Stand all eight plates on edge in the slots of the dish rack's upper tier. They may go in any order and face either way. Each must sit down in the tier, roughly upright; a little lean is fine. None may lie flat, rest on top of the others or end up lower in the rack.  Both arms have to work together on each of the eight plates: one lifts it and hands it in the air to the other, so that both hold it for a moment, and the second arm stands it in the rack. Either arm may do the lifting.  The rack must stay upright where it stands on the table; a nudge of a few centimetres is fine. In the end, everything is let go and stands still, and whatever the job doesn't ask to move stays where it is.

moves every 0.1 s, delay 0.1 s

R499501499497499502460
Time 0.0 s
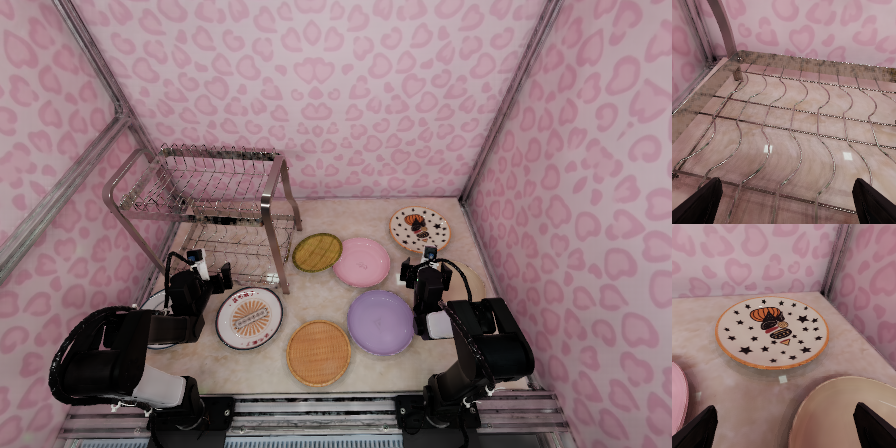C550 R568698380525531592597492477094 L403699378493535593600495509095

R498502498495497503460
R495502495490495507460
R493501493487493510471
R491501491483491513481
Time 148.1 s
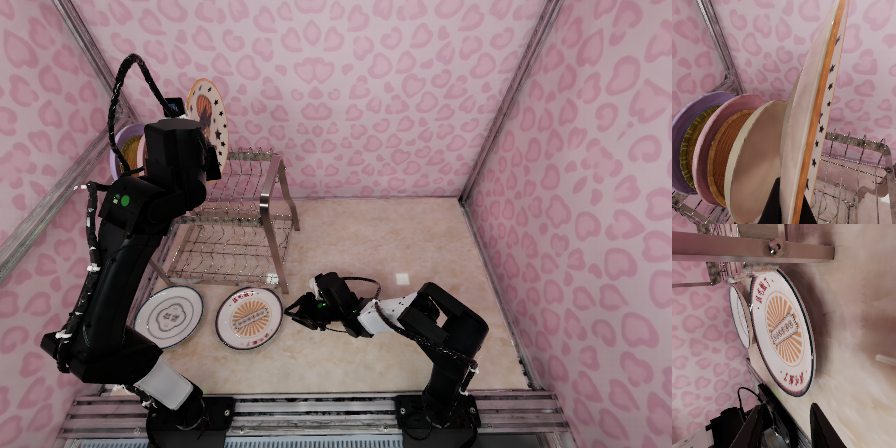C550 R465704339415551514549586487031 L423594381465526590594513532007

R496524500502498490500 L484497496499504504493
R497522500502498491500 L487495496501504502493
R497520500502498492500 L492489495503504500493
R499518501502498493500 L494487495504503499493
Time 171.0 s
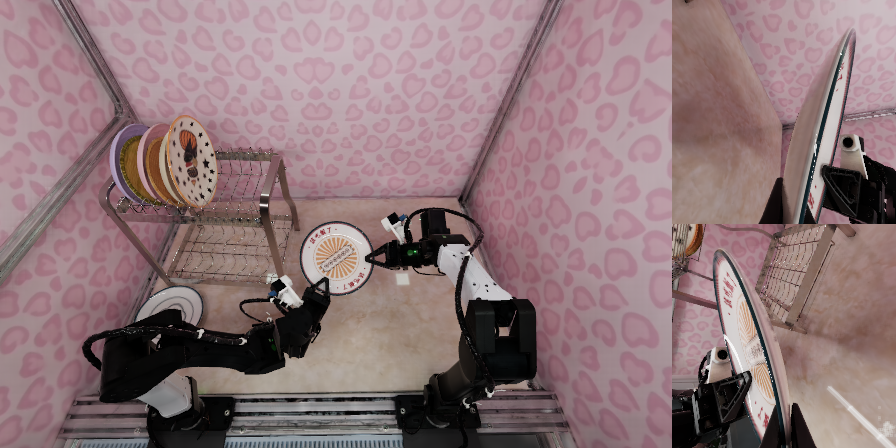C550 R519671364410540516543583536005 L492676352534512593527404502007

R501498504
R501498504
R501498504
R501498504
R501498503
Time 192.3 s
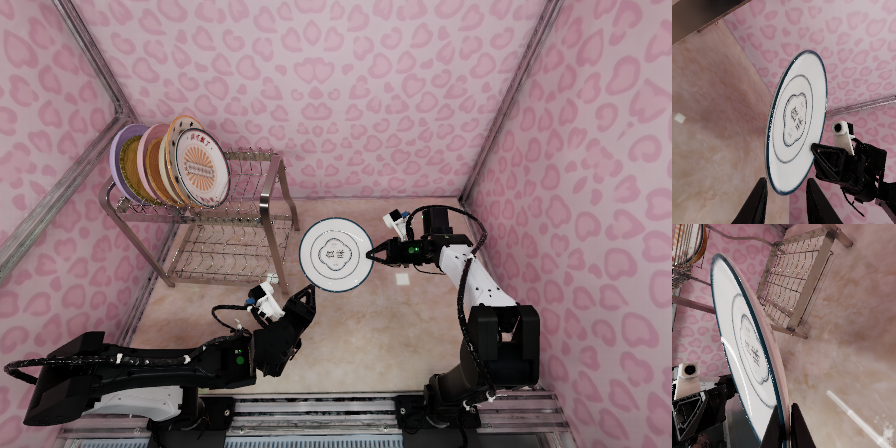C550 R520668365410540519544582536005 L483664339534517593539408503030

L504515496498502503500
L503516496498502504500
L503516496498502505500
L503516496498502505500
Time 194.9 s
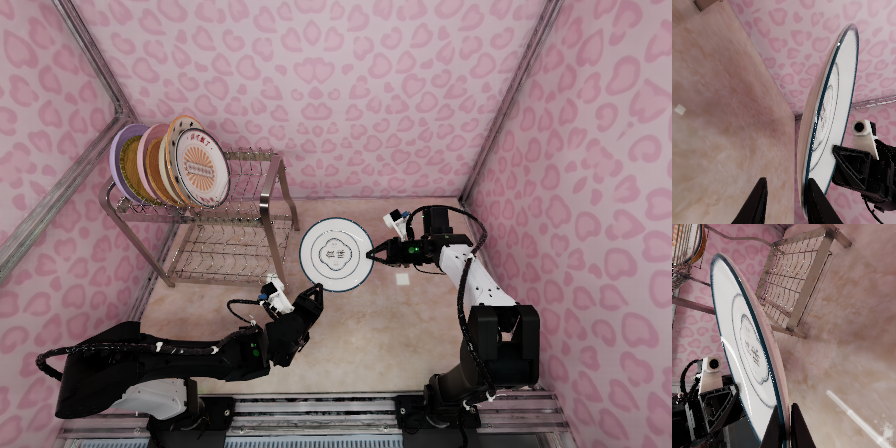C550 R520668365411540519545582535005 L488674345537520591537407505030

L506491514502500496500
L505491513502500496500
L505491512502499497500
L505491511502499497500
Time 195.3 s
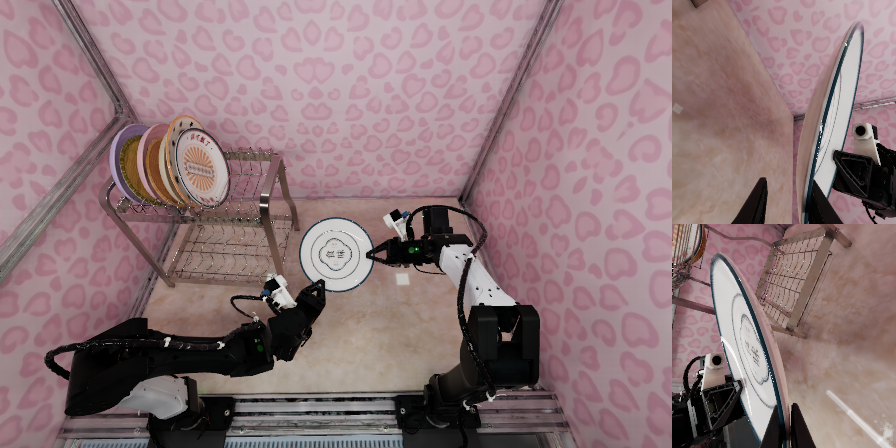C550 R520668365411540520545582535005 L489675348537520591536407505030

L503491510502499497500
L501491508502499497500
L501491507502499497500
L501491506502499497500
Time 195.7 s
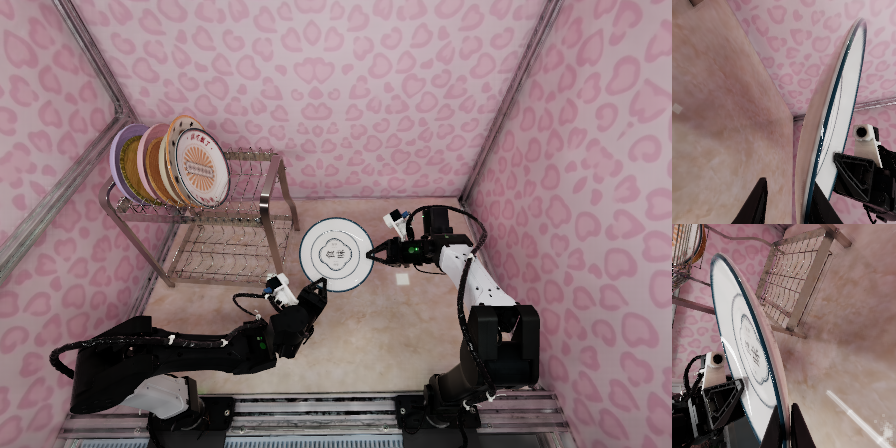C550 R520668365411540520545582535005 L490675349537520591536407505030

L501491506502499497470
L501491506502499497470
L500494505501499498489
R499500497 L499498503
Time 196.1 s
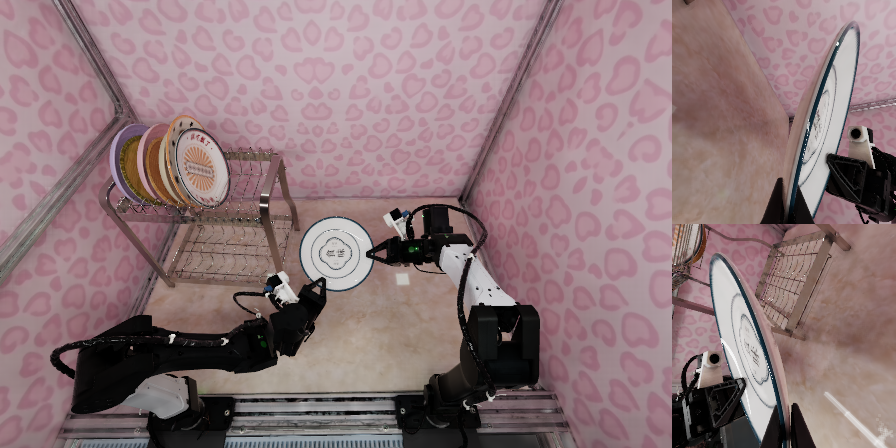C550 R520668366411540520545581537005 L490673350538518591534406504005

R499501497 L499499502
R499501497 L499499502
R499501497 L499499502
R499501496 L499499501
R499501496 L499499501
R499501496
R500501497
R500501497
R500501497
R499501497
R500501497
R500501497
R500501497
R499501497
R499501497
R500501497499500501524
R501500498499500501524
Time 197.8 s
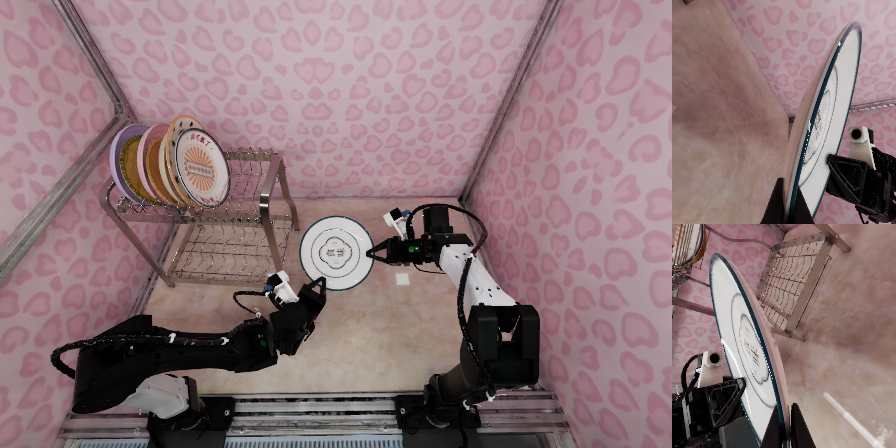C550 R520668366411540521545581537005 L490673350538518591534406504005

R504499499500500500518
R507497503504500498500 L502497498
R520493503506500497500 L503497497
R530488504508500497500 L503497497
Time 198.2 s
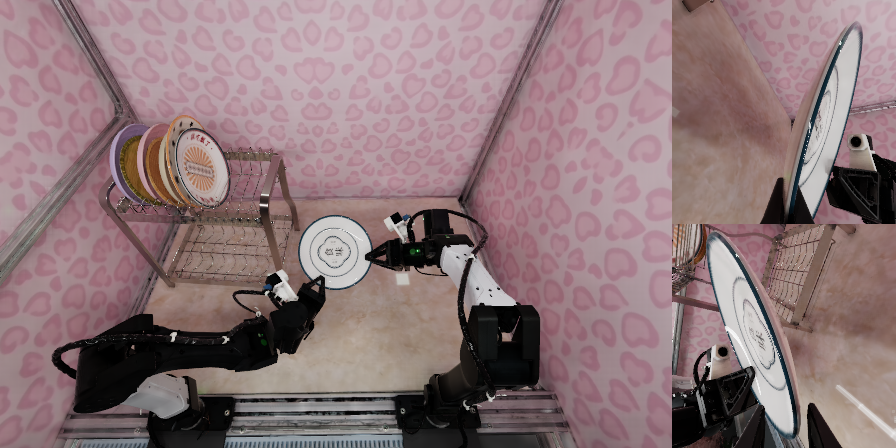C550 R521668363409539517542586530028 L490673351536518591536407504005

R540489505509500497500 L502496498
R543497504508499497500 L501495499
R537506501505498497500 L501495499500500499496
R536513501504501497500 L501489501501499501496
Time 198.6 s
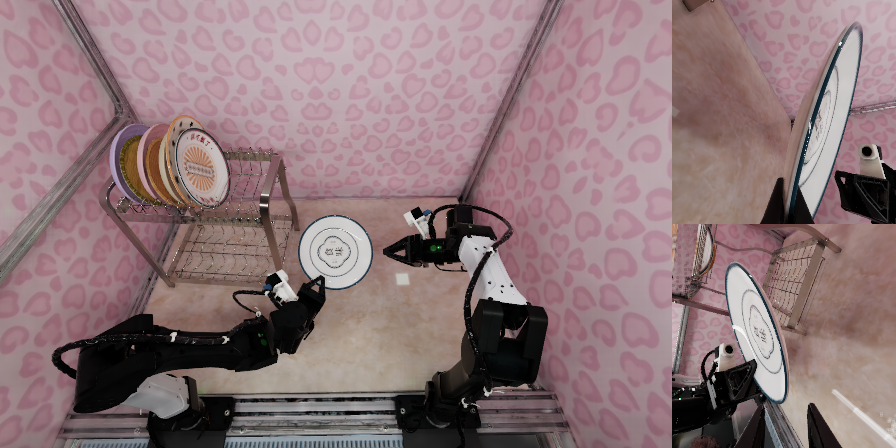C550 R533664364410538522543585531028 L489673351536518591535407504005

R537515503505503496500 L501483502501499503496
R540516506506506496500 L500478504502498505496
R543521509505509496540 L498468506503497509496
R542523510505510496540 L494461508504495513496
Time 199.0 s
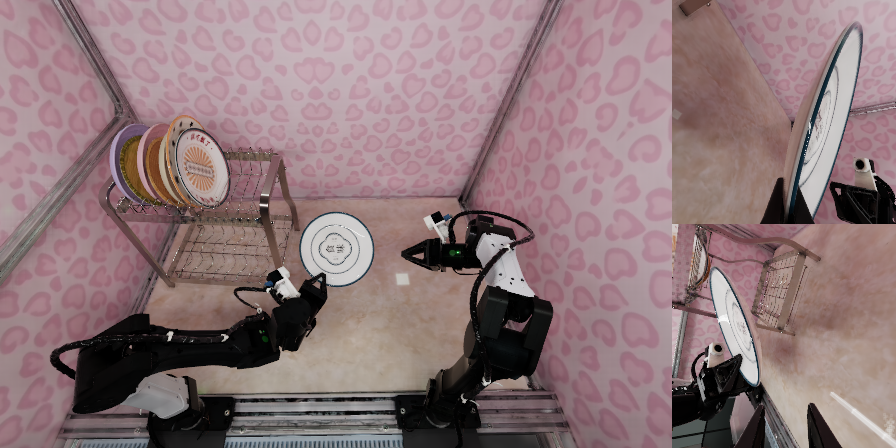C550 R545666364412538529546585527037 L490670352535519592538408505005

R531522509504507496522 L494467506503496511496
R519518508504503496500 L491466506503495514496
R511514508505500495500 L488467507502494517496
R507512507505499495500 L488467508502494517496
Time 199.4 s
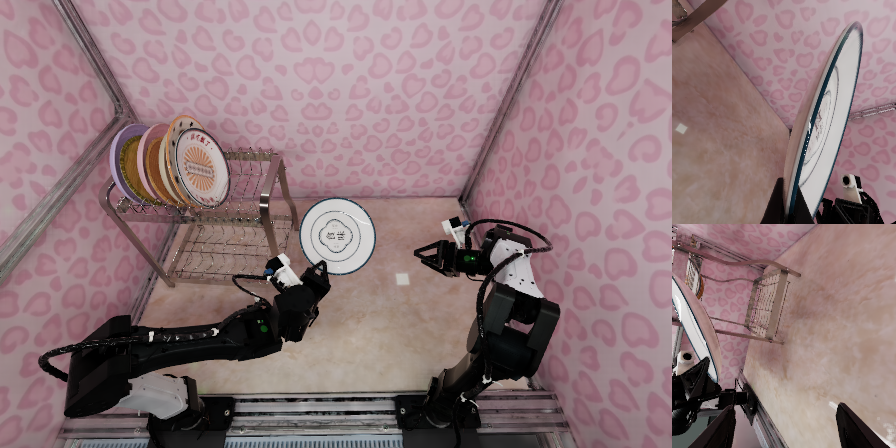C550 R554669365415538537548585522069 L491659354530518594546411503005

R506512507504499496500 L485461509503493517496
R505512506504498496500 L482461509503493518496
R505511506503498496500 L480459510503492520496
R504511506503498496500 L483470507502494516496
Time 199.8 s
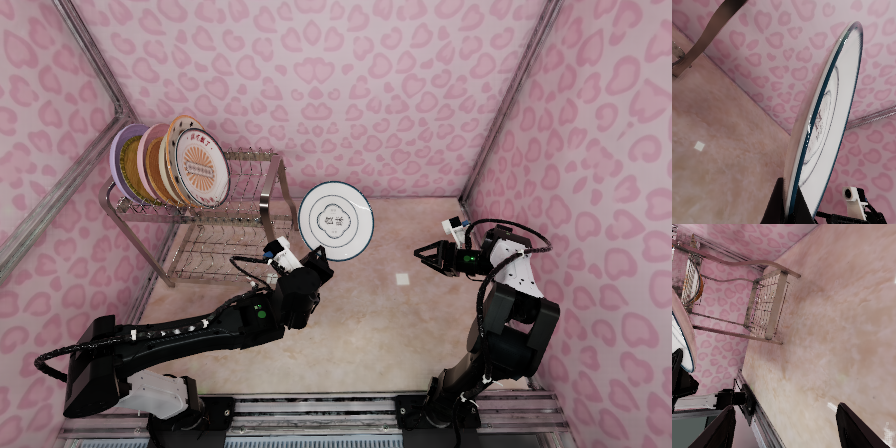C550 R554670365415538538548585523069 L490646357522518596557418502005

R505510505503499496500 L482471507502494516496
R504508505503499496500 L481472507501494518496
R503506503503499496500 L480464509502493519496
R503506502501500497500 L483471508502494515496
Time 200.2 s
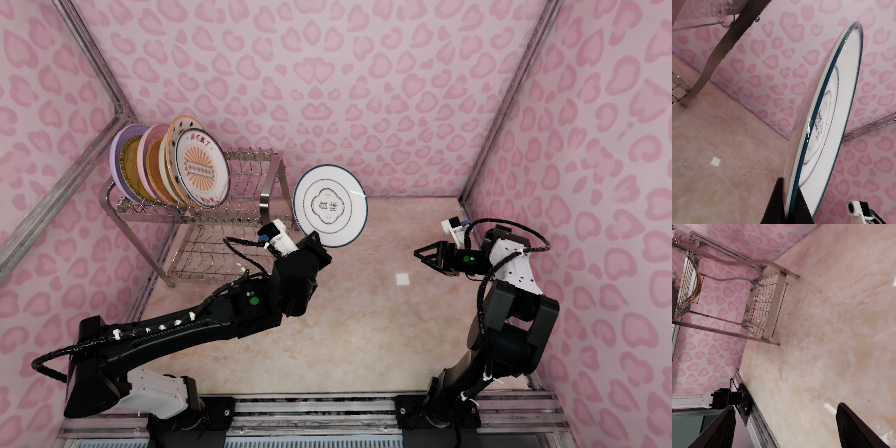C550 R555671366415538538549584526069 L486634360515517597566425503005

R502505500 L483475508501494516496
R501504499 L482479509500494519496
R501503499 L481472510500493521496
L484478508500494516496
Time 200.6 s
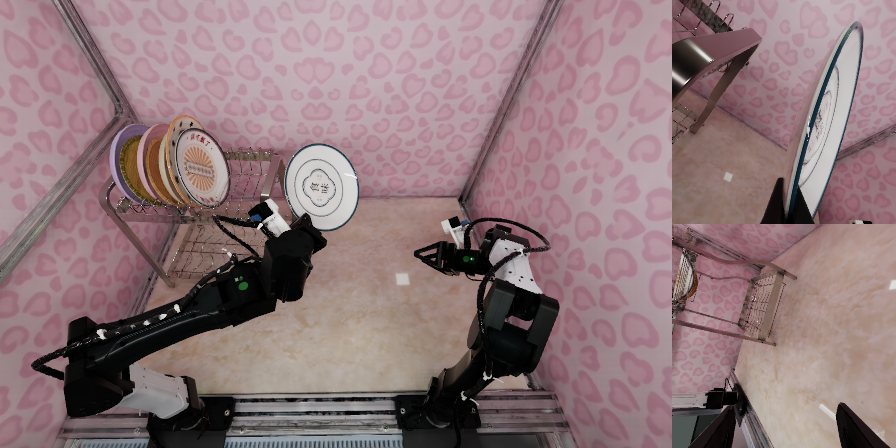C550 R555672367416539538550582527069 L483624362509515598573431504005

L482477507500494517496
L480478508500494518496
L477473510500493520496
L481479508500494516496
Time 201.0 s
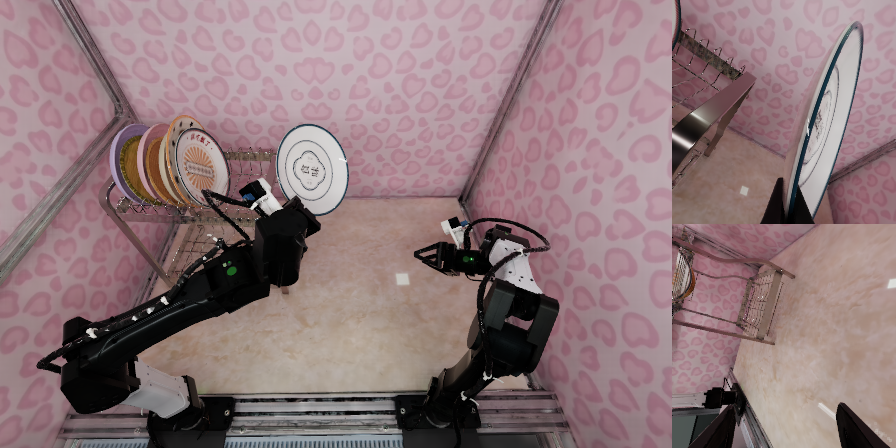C550 R556673367416540538551582527069 L477612365501513599581441507005

L479479507499494517496
L478479508498493518496
L475475510498492520496
L479482508498494517496
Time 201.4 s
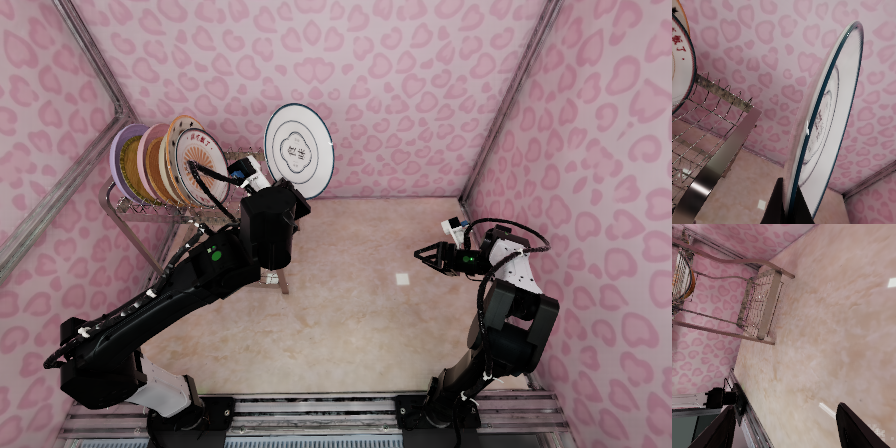C550 R556673367416540538551582526069 L471601367493510599586451511005

L476484507497494518496
L474484508496493519496
L471480510496492520496
L465481511495491522496
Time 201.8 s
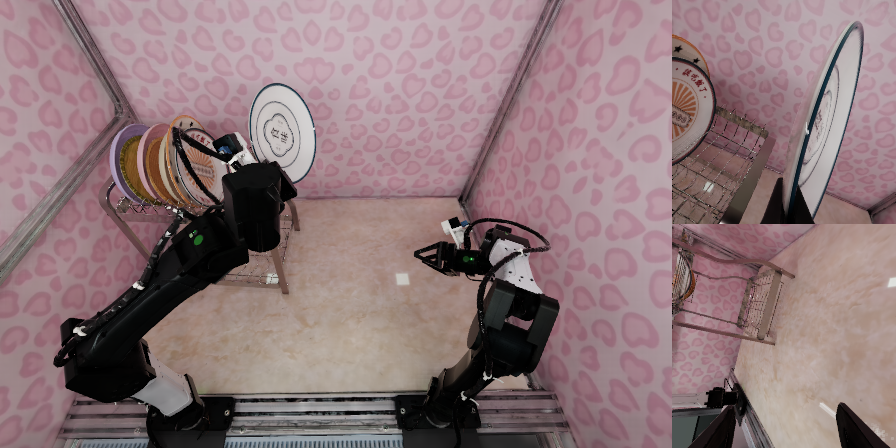C550 R556673367416540538551582526069 L463592370485509599591462517005

L462485511493490523496
L467492510492491522496
L466500511490491523496
L464508512487491524496
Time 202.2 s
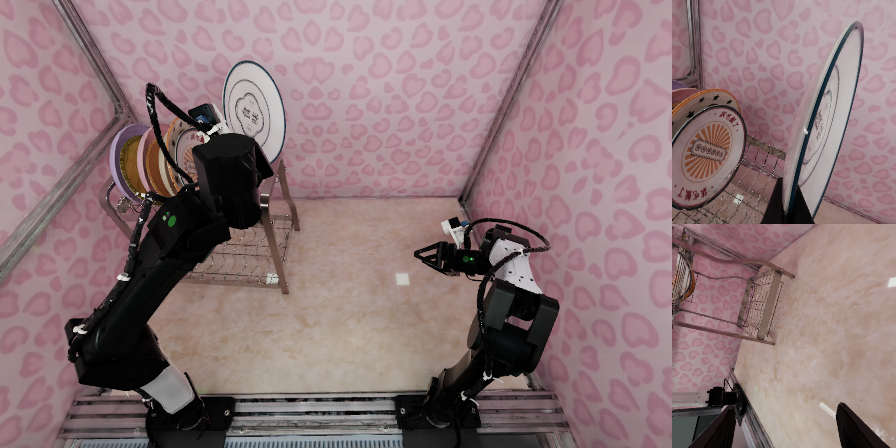C550 R556673367416540538551582526069 L451583373473507596593476528005

L472511511488493521496
L472517511487494520496
L472523511486494519496
L476522510487495516496
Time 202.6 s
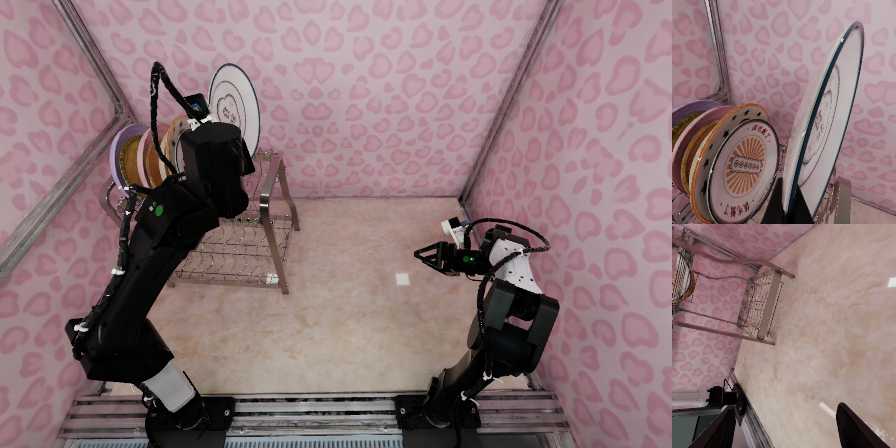C550 R556673367416540538551582526069 L441584376463510592592496538005

L477523507487496514496
L482521503489498511496
L483523504490498510496
L484520502491498508496
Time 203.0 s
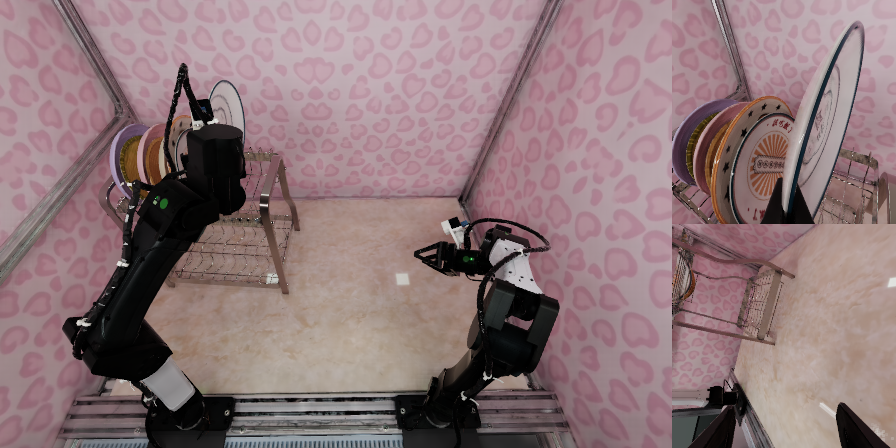C550 R556673367416540538551582526069 L434591380455515588589514543005

L486513500493499506496
L490506498496500503496
L491506497497500502496
L492507497497500502496
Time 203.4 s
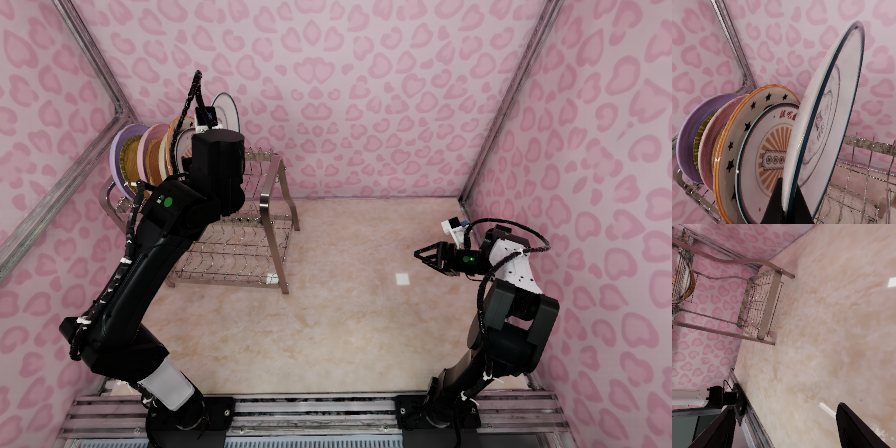C550 R556673367416540538551582526069 L431596381452517586587522544005

L491508498496500502496
L491508499497499502496
L491508499497499502496
L492508498497500502496
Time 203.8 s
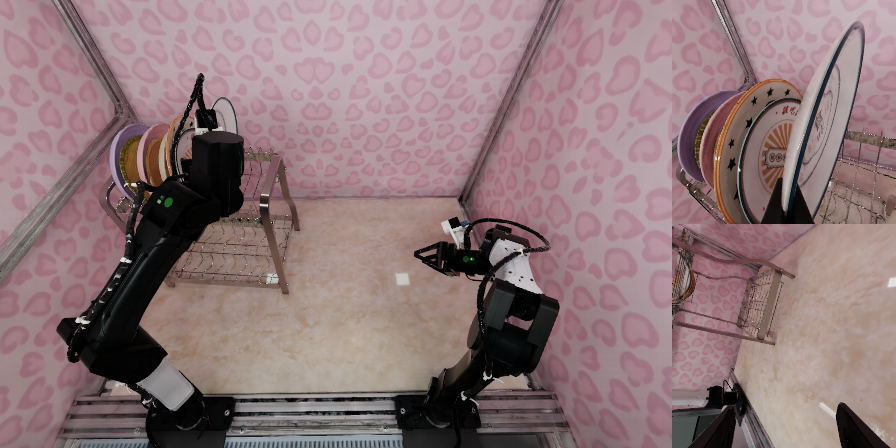C550 R556673367416540538551582526069 L429598381451519585586525544005

L493504498
L494500496
L495497496
L496496496
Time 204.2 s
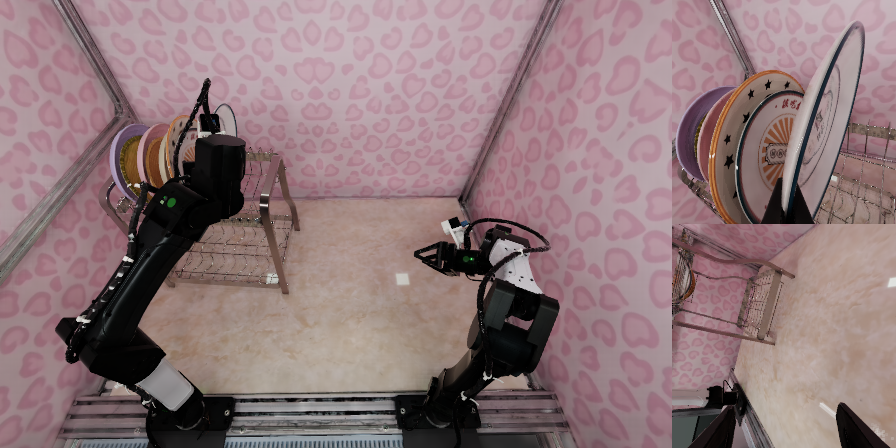C550 R556673367416540538551582526069 L428601382450520584585529544005

L496497496
L496497497
L496498497
L497498498
hold
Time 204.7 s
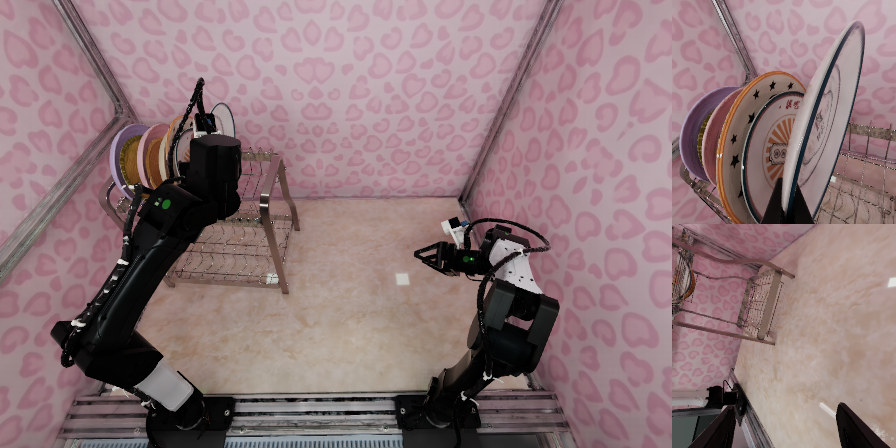C550 R556673367416540538551582526069 L427600381450520584586528544005

hold
L501502501
L501502501
hold
hold
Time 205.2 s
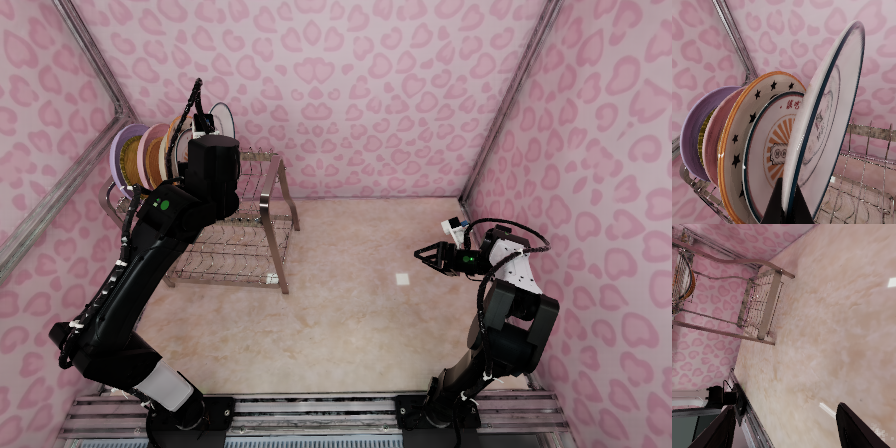C550 R556673366416540538551582526069 L427600381451520585586527544005

hold
L500502500499499500496
L499504500499498500496
L498508499499497499496
L496512498498496498496
L496516499497496498496
L495518499497497499496
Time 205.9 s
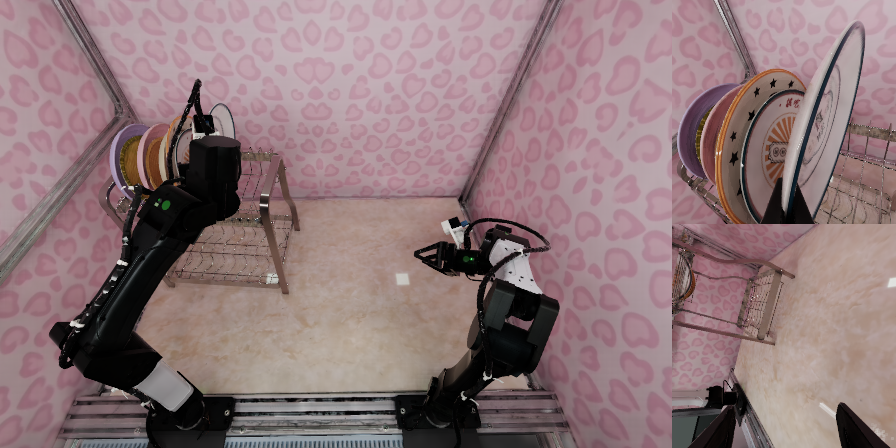C550 R556673366416540538551582526069 L427601381450521584586525544005

L495520499497497499496
L495519498497498499496
L495513498499498496496
L495510497499498494496
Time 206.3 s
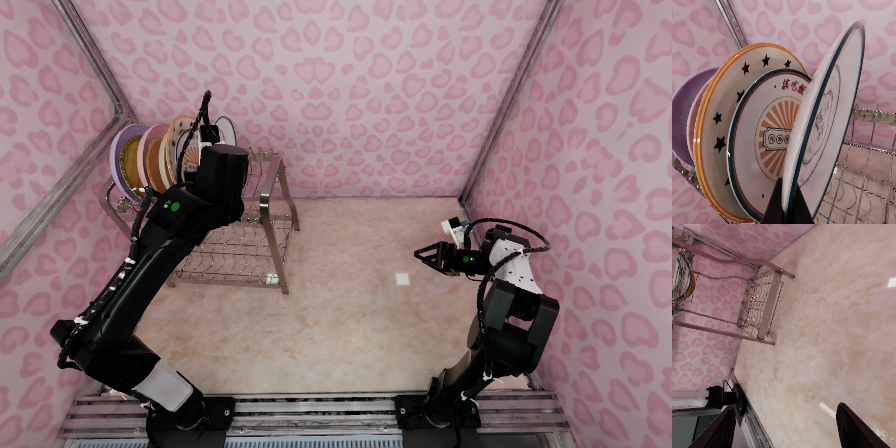C550 R556673366416540538551582526069 L426608381449525582585528544005

L495507497500499495496
L496509497499499495496
L496510497498499496496
L496509497498499495496
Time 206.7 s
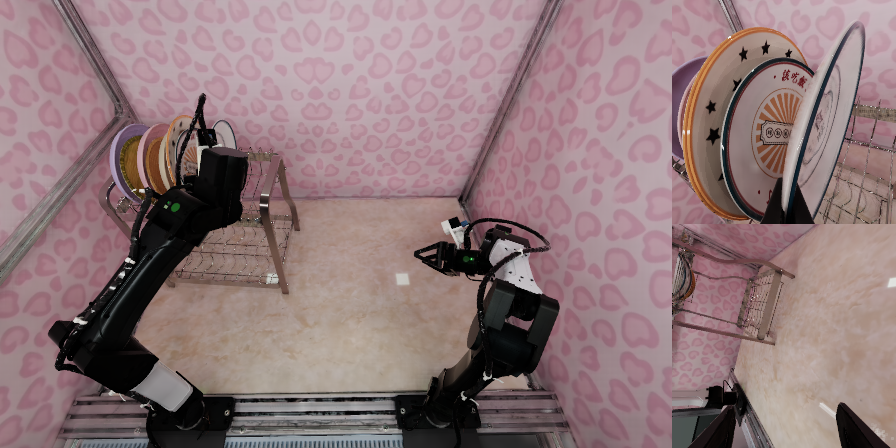C550 R556673366416540538551582526069 L425610382449527582586525545005

L496510497497499496496
L496511497497499496496
L496511497497500497496
L497509497498500498496
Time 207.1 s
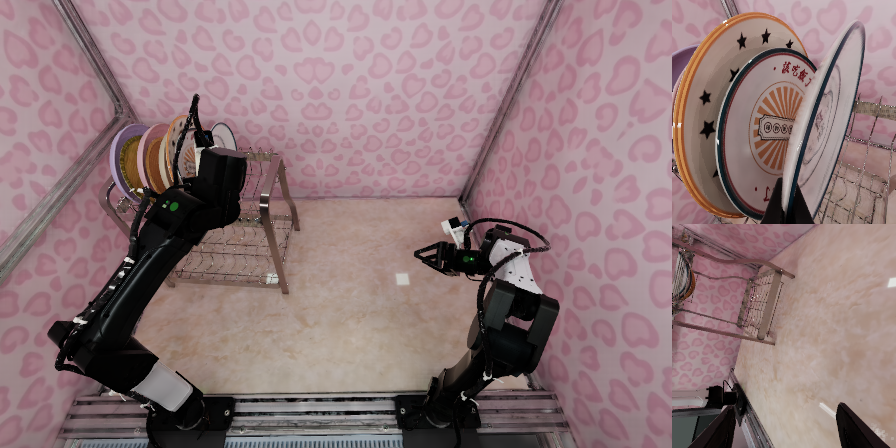C550 R556672366416540538551582526069 L425612382450530581587521545005

L497506497
L498503497
L498502498
L498502498
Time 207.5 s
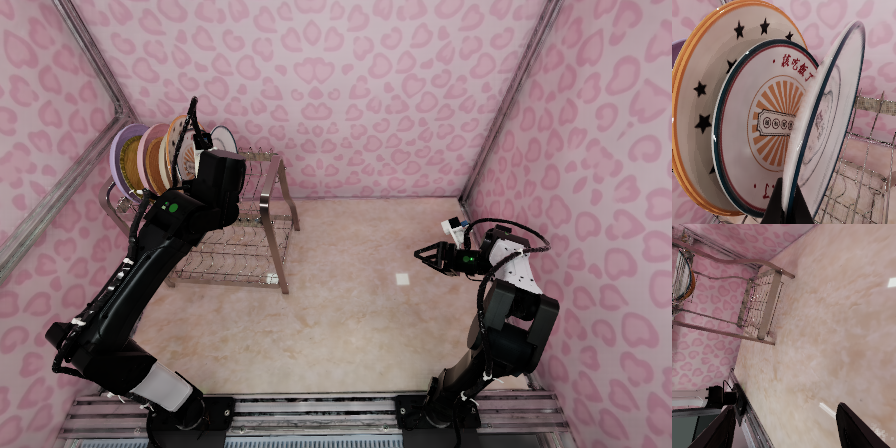C550 R556672366416540538551582526069 L424614381451532581587521544005

L499502498
L499502498
L499502498
L499502498
L499502498
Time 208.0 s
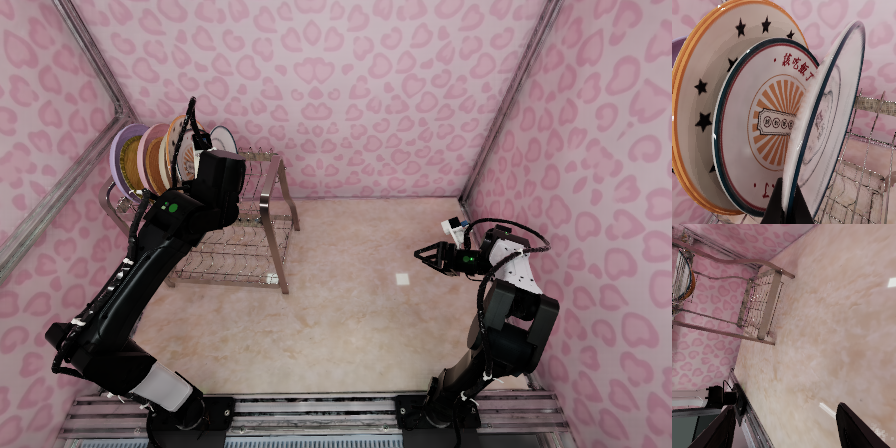C550 R556672366416540538551582526069 L424614381451532581587520545005

hold
hold
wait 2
L500500500499500500514
L500500499499500500512
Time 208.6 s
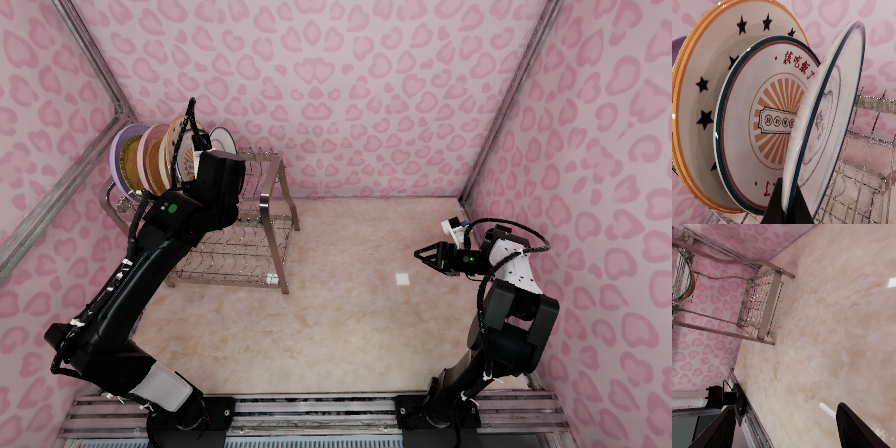C550 R556672366416540538551582526069 L424614381451532581587520545006

L502499497499500500509
L504498494
L510494485
L515491476
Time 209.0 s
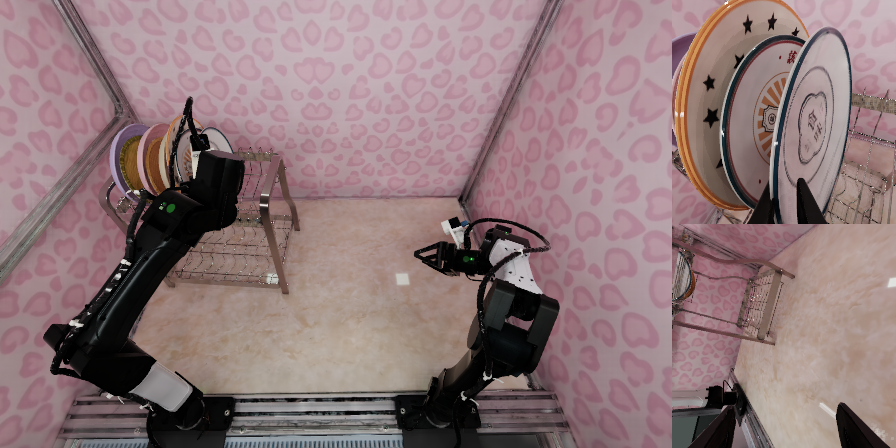C550 R556672366416540538551582526069 L424614380450533580587519546016

L518488466501500500500
L514489461501499499500
L507495468
L500497466503497496500
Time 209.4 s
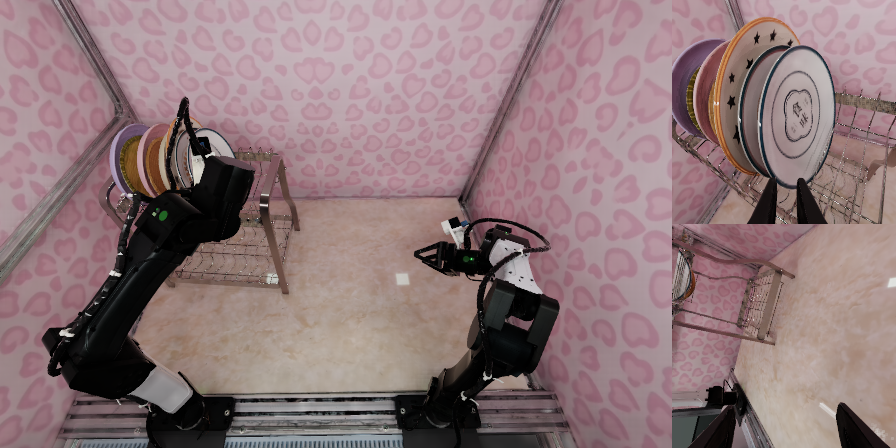C550 R556672366416540538551582526069 L430608370454531583589515544016

L498500464506497493500
L499503473505497495500
L497504476507497491500
L498507479509497488500
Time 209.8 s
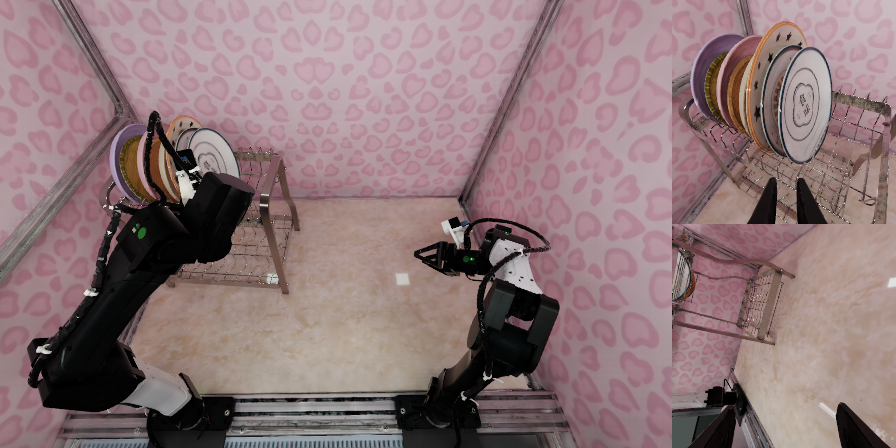C550 R556672366416540538551582526069 L430606360456529585589503545016

L501510485506498491500
L502507485508499488540
L501506487509498487540
L504508489507499489535
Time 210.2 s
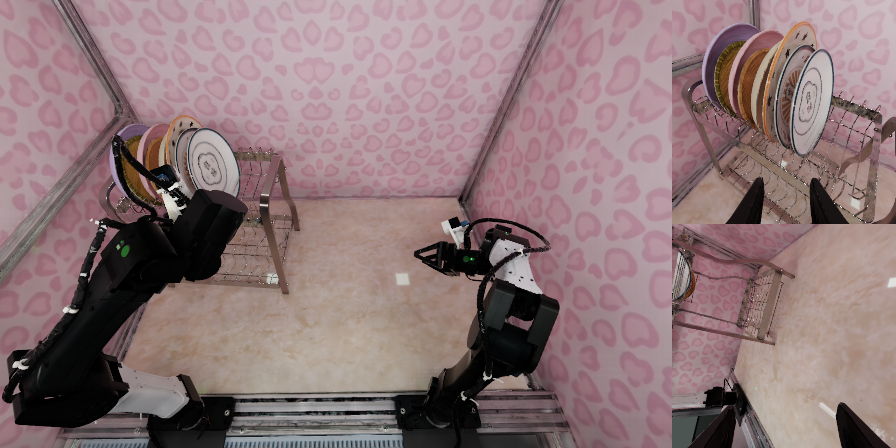C550 R556672366416540538551582526069 L429607353459528587588488546045

L504505491507499489515
L504504493506499490508
L505506494505499491500
L505506494505499492500
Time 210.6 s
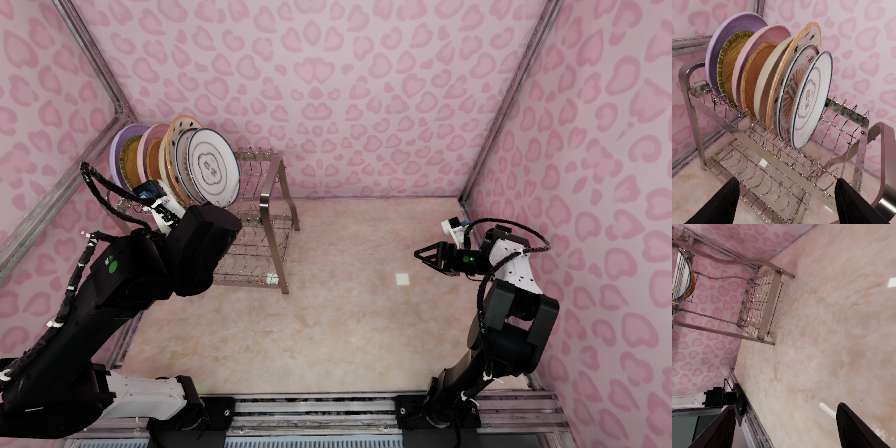C550 R556672366416540538551582526069 L428608350462527589586474545070

L504505495504499495500
L504505495504499495500
L504505495504499495500
L504505496503499497500
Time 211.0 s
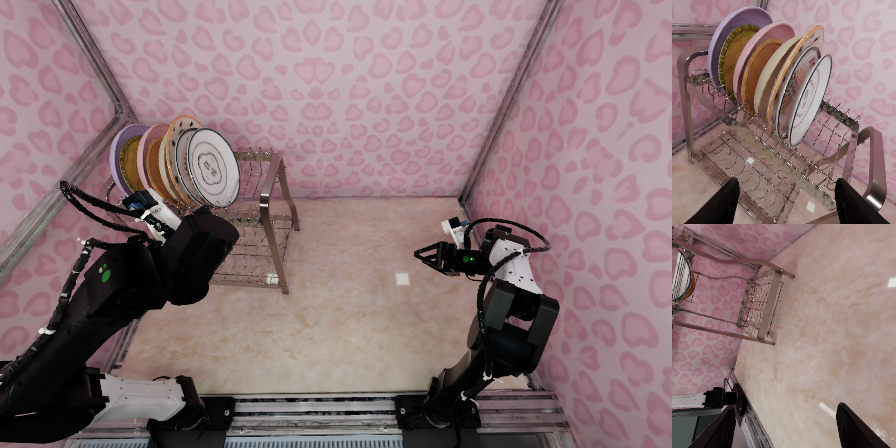C550 R556672366416540538551582526069 L429609347465525590582462543070

L504505499
L504504501
L504505502499500504500
L505504502499500504500
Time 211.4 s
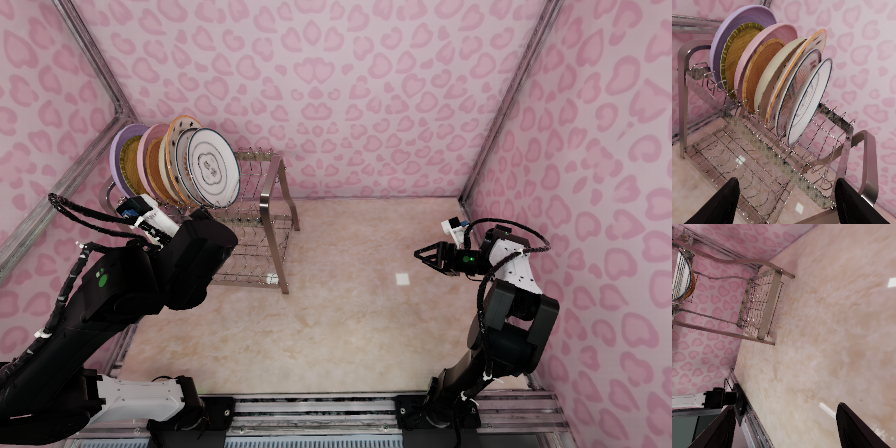C550 R556672366416540538551582526069 L428609346465524590579456542070

L505504502499500504500
L504503501499500504500
L504503501499500503500
L503503501499500503500
